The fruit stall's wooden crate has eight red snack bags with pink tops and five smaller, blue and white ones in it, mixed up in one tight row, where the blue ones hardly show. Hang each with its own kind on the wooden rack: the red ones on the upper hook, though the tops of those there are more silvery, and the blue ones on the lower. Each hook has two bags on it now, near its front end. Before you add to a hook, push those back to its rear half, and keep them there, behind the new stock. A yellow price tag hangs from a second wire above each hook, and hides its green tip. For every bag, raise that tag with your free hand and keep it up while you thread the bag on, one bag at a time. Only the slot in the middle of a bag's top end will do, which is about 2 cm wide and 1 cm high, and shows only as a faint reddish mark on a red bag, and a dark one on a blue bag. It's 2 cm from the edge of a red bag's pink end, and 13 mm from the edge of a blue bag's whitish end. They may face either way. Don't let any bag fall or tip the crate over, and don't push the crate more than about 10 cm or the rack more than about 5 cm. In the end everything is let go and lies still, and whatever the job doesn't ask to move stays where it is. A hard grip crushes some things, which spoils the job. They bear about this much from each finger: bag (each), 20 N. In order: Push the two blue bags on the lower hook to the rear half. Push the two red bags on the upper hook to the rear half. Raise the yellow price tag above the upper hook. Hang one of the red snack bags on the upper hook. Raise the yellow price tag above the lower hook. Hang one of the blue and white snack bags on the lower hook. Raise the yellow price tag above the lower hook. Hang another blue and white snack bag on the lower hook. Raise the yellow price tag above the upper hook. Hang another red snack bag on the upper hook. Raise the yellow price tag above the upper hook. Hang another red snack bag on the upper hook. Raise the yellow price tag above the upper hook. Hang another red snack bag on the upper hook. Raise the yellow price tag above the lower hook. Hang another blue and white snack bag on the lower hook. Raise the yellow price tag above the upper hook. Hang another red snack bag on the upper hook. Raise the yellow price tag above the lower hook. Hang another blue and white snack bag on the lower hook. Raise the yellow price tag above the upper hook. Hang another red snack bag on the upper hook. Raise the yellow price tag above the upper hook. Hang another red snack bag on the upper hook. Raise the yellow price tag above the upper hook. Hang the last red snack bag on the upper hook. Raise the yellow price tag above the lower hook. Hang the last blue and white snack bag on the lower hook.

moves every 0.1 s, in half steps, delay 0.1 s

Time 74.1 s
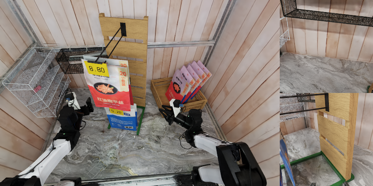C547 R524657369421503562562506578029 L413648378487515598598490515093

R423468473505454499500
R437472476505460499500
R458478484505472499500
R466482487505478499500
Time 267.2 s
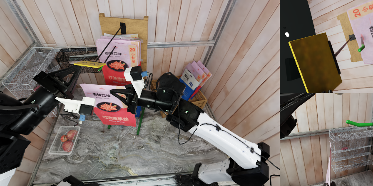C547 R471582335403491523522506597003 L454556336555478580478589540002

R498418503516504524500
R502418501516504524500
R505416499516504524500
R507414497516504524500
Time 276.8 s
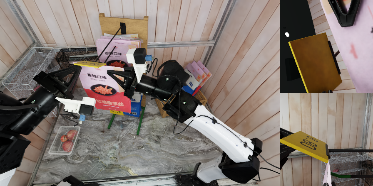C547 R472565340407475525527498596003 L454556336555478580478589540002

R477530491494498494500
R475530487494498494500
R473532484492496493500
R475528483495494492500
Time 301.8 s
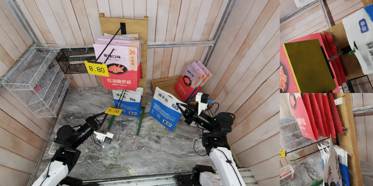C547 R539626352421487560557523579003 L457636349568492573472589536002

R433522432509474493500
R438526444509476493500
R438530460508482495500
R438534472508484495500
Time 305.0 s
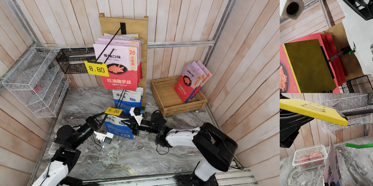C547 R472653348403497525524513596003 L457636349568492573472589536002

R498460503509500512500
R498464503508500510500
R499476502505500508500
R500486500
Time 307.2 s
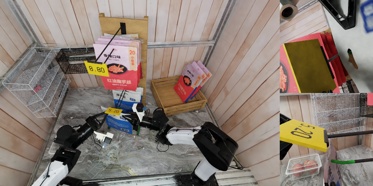C547 R474648352405490528527510596003 L457636349568492573472589536002

R516510516498506496500
R514512515498506496500
R514512515498506496500
R516514516498506496500
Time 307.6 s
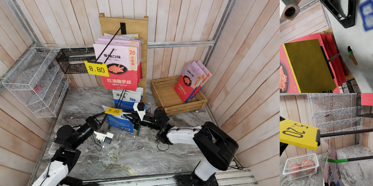C547 R475648354405491530529510595003 L457636349568492573472589536002

R516514516498506496500
R515512514497506498500
R513510510
R511510509
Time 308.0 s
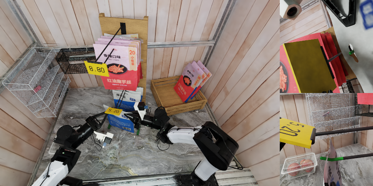C547 R476649355405492531530510595003 L457636349568492573472589536002

R511510509
R511510509
R509510508
R507508504
R502508497
R499506495
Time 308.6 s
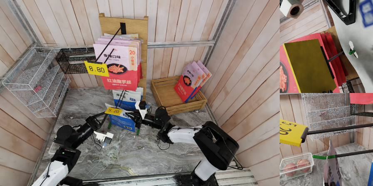C547 R477649357406492534533511594003 L457636349568492573472589536002

R497502493
R498500496
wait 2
R503500518502492501500 L501504503498506499500
R504500540502486501500 L501512505494514499500
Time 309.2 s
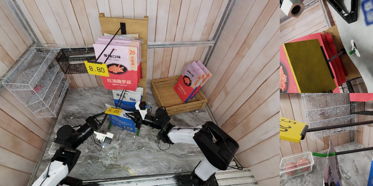C547 R478650357406492534533511594003 L457636349568492573472589536002

R508500561503484502500 L503514507494522499500
R507492570503482502500 L502508504495526497500
R508494565502484501500 L507502500498528496500
R509494563502484501500 L508494498500530496500
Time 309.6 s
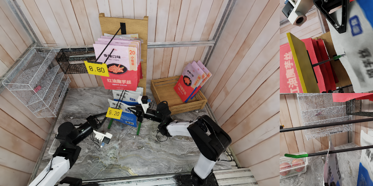C547 R480651368405491531530511595003 L456642351573498568475592530002

R509496566500486500500 L510486499506530494500
R509498571501488498500 L510488503505528496500
R506498545501490498517 L509492508507526497500
R499500518499492497517 L510490511507524497500
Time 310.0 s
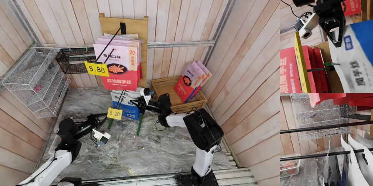C547 R483650380405490528527510596006 L457646353581499558481594528002

R494506499497492498510 L507494523508518498500
R490508497495492497500 L507500532507512500500
R521508492495494497500 L498498531509508501500
R550508486497494498500 L491496527509504501500
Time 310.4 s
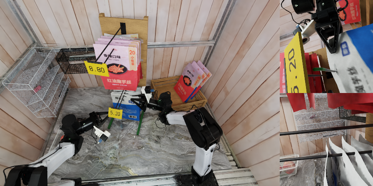C547 R484649381404489526525509596019 L458649357586499551485595528002

R572508478497496498500 L486492524509502501500
R591496480498504499500 L477490514509502501500
R591478480503506502500 L468490507506502501500
R579472482505508503500 L465490500506502501500
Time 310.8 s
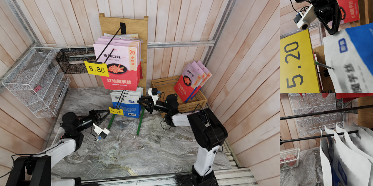C547 R495653380405492529528513595019 L456650360586498551485594530002

R576478494503516502500 L467486489
R579484505501524503500 L470482480504502500500
R571486510499526502500 L475482476
R576486517499532502500 L481470465505492496500
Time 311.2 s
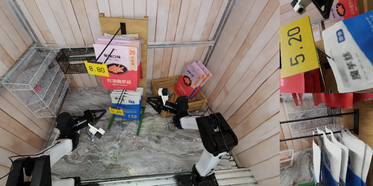C547 R508651380408490538537512592019 L450648359586497552484594532002

R580486522498536503500 L484466460501486491500
R577490523498536503500 L487466464499482490500
R582492526498538503500 L484452472498472487500
R584492527498540503500 L481450477495464485500
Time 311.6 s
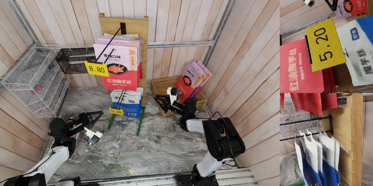C547 R520649384415489552551512585019 L449641352583492555485592536002

R579490524498538503500 L484458481491464483500
R582488526498540503500 L486458485491464480500
R587492526496540502500 L486462492487462478500
R581496525493538503500 L483468497486464480500
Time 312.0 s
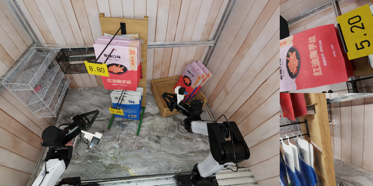C547 R532648388427488567566513574019 L448629346574484566486591539002

R582500523493538503500 L486454501490468478500
R577502523493538503500 L489440507495474474500
R583504524492538502500 L496422507500478472500
R584504523492540502500 L498412503506480471500
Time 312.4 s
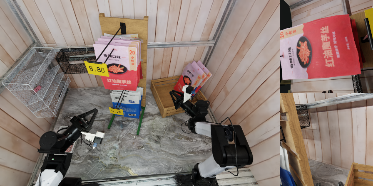C547 R545647392441487579578514561019 L449621343564477573491592537002

R583502522493538503500 L497400501509482470500
R581502521493538503500 L498396499511484469500
R563504515495530501500 L492418502507484476500
R569502518495532501500 L496424507509484477500
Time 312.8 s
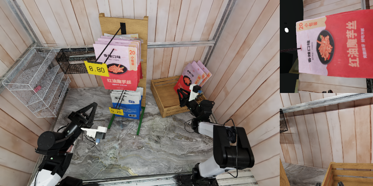C547 R556646395456488589587516546019 L451607342558466574502591541002

R577498520495536501500 L498418508512482477500
R583494522496536502500 L500416507513484478500
R590490526497540501500 L497406505518480478500
R593486528497542501500 L492402505521474480500
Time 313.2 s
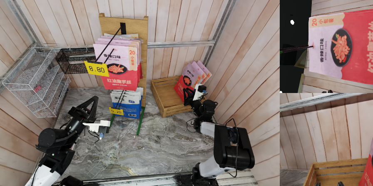C547 R567647398471489595593519531019 L454598343552459575509590544002

R586488528497540501500 L493408503522476483500
R589500530497540501500 L492408505521474485500
R592512534497540501500 L491406504521472485500
R585518533497536501500 L493412500521474485500
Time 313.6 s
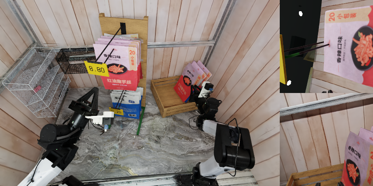C547 R581646402491489599597520511019 L457585344543449575512585551002

R573516534502530501500 L485436498518478490500
R558508532507524500500 L479464499511482493500
R549504532508520498500 L477472491510488495500
R543500526508518498500 L483472490509492496500
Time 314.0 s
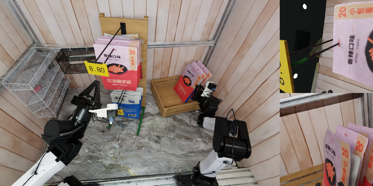C547 R589650407502490599598522500019 L458581346537446576511583554002

R532492517508514498500 L486476489509494496500
R525486517508510498500 L487476490507494497500
R519488519507506497500 L487478490507494497500
R517490522504504498500 L491482492505496499500
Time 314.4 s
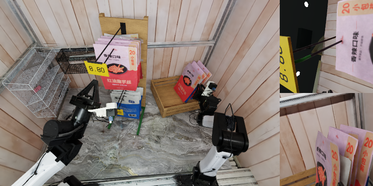C547 R592651409507488599597522496019 L457580346535445576510582556002

R517494522 L496490495
R515496521
R514498523
R512502519
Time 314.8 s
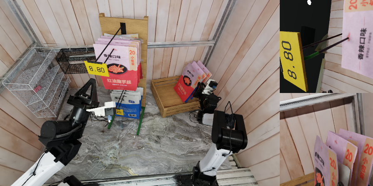C547 R594650412508486599598521495019 L456578345533443575510581558002

R511504513
R509506508
R509506508
R509506508
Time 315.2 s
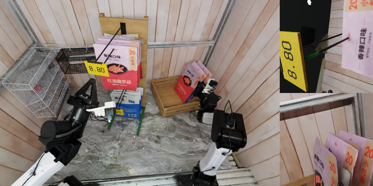C547 R594649413508485599598521495019 L456578345533442575510581558002

R509506505 L502504501
R505508503
R503508502
R502504501
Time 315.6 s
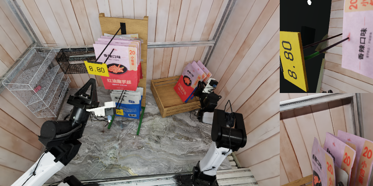C547 R595650414508486599598521495019 L456578345533442575510581558002

hold
L502504501
L502504501
hold
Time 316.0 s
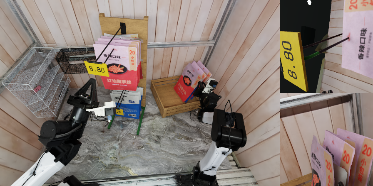C547 R595651414509487599598521494019 L456578345533442575510581558002

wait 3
R501498505 L507486516
R502498513503500499500 L514470532
R505500519 L520454545
R506506522 L521448547
R506506522 L511468521
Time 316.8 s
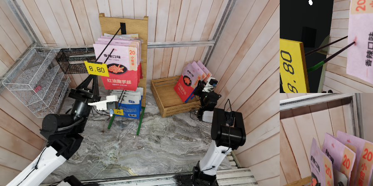C547 R596650416509486599598521494019 L458572349533442574510580559002

R506504522503500499500 L498476485
R504504524 L490482462496502500500
R506506522 L487480455496502502500
R506504522503500499500 L490480462494502506500
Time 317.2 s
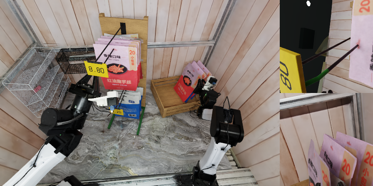C547 R597650420509485598598521494019 L459569348535444575510582557002

R504502524 L491484472491500511500
R493502515 L499490483485500517500
R484500504502498501500 L503498488483502520500
R473498498502494501500 L505502491481504524500
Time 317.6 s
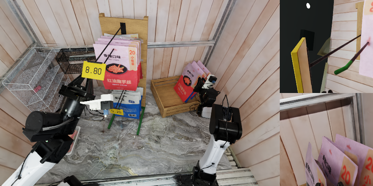C547 R598650423509484598598520494019 L457565343537447576508583555002

R470496496502494501500 L507506492481504524500
R463498511501486503500 L508506495481504524500
R459502522501478505500 L506506494483504525500
R460504536501472510500 L504506498483506525500
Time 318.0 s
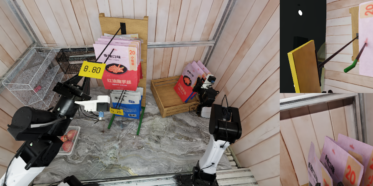C547 R596650424508483598598520496019 L457563340543456579501588548002

R458514547499466513500 L504508500485506526500
R454524549496462514500 L505508503486506524500
R454526545495462513500 L509508501487508522500
R460524532493468512500 L509512505487506518500
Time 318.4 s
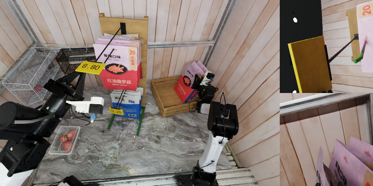C547 R593649431498481598597523507019 L455560338549463579495589545002

R466518517494476510500 L509512505489504519500
R473516507495482509500 L505506503489504519500
R475518503494486506500 L500496500493502519500
R477518503494488506500 L498492496497500517500
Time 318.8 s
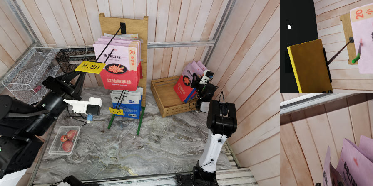C547 R591650434491481598596526514019 L455559337553471580489591540002

R479518504494488506500 L498498496498498515500
R479516504494490506500 L497500498496498514500
R482516503495492504500 L497498501496498514500
R486514501496494502500 L496494502499498513500
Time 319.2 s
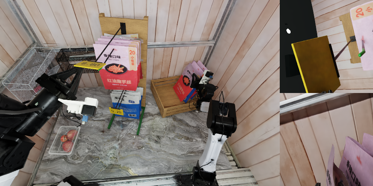C547 R591650434489482598595527516019 L454557335554475580483590540002

R487510502496496502500 L498500503498498511500
R490508501 L501506505498498508500
R493504500 L503508507499498506500
R496504500 L502504508
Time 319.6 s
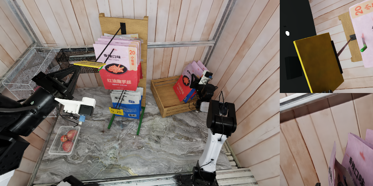C547 R589652434487483598594529518019 L454556335555477581480590539002

R498502499 L502502508
L503500507
L501500505
hold
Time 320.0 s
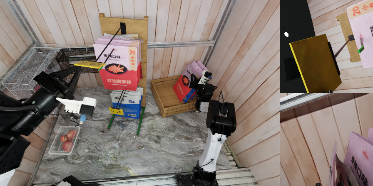C547 R589652434486484598594529518019 L454557336555478581478589539002

hold
L498496499
hold
hold
hold
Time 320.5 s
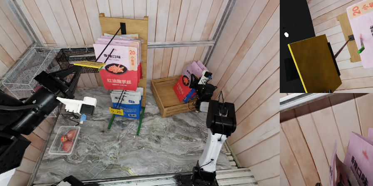C547 R589652434486484598594529518019 L454557336555478581478589539002

hold
R500500500500500500487
R500498500500500500487
R500498500501500498494
R501490498
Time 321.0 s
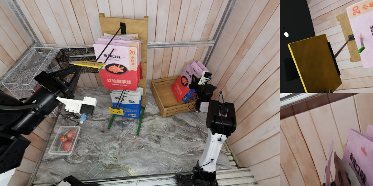C547 R589653434487485598594529517004 L454557336555478581478589539002

R501488498
R501488498
R501488498
R501488498
R501488498
R501488498
R501488498
R501488498
R501490498
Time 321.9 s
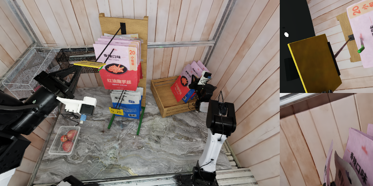C547 R589653434487486598594529517004 L454557336555478581478589539002

R503490499
R503490499
R503490499
R504490500
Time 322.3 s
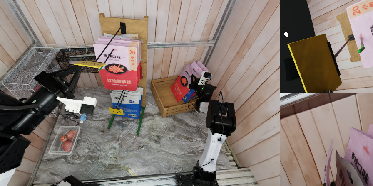C547 R588653434486485598594529518003 L454557336555478581478589539002

R504490500
R504490500
R503490499
R503490499
R503490499
R503492499
R501492498
R500494500
R500494500
R500496500
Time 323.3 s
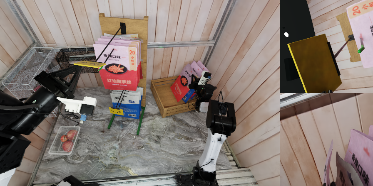C547 R588653434486484598594528518003 L454557336555478581478589539002

R502496501
R500496500
R500474500
R500452500
R497412501
R493372500
R488332497
R488356493507500500500
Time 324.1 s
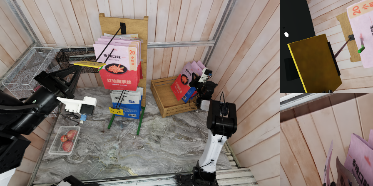C547 R588647436486486598594529518003 L454557336555478581478589539002

R484364492
R483388490
R480392490489500503500
R469402463492496502500
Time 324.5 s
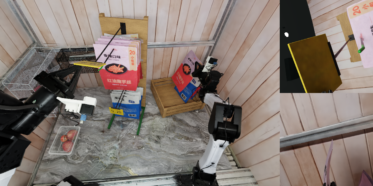C547 R587626436485481597594527520003 L454557336555478581478589539002

R460412434497492501500
R455428419500488500500
R449452414499484497500
R446474414497482498500
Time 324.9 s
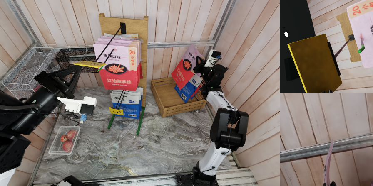C547 R582612428482480596594526523003 L454557336555478581478589539002

R444486415496480500500
R453490435496484500500
R454482433498484499500
R453478427498484499500
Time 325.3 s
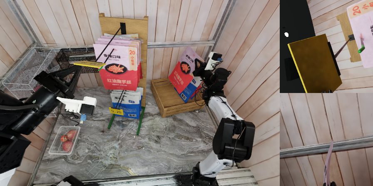C547 R576609417474480594592524531003 L454557336555478581478589539002

R447480413498482499500
R454480428497484501500
R454480428497484501500
R454486428496484500500
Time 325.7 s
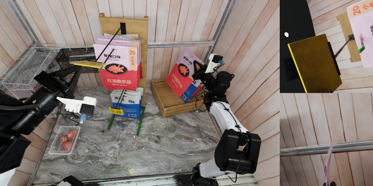C547 R570604407467478592590522538003 L454557336555478581478589539002

R451496419493482500500
R457500435492484502500
R457496435495484501500
R457498432492484502500
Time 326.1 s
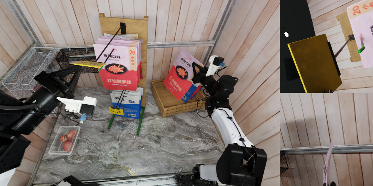C547 R564600396460476588587519545003 L454557336555478581478589539002

R452502425490482501500
R460504439489484503500
R459502436492484502500
R459508436489484503500
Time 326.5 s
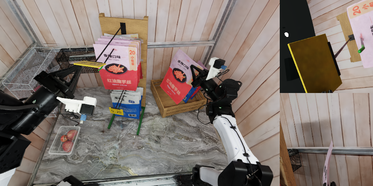C547 R558595385453474584584516552003 L454557336555478581478589539002

R454512428487484502500
R462512442486486503500
R463508441487486502500
R463514441487486502500
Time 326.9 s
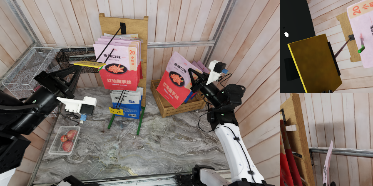C547 R552592374447472580580513558003 L454557336555478581478589539002

R457516435485484502500
R465520449485488502500
R465516449486486501500
R464518448484486500500
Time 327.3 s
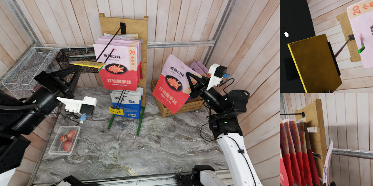C547 R546588364441471575576511564003 L454557336555478581478589539002

R456516441484484500500
R465516453485488498500
R463508452488486497500
R459504455489486496500
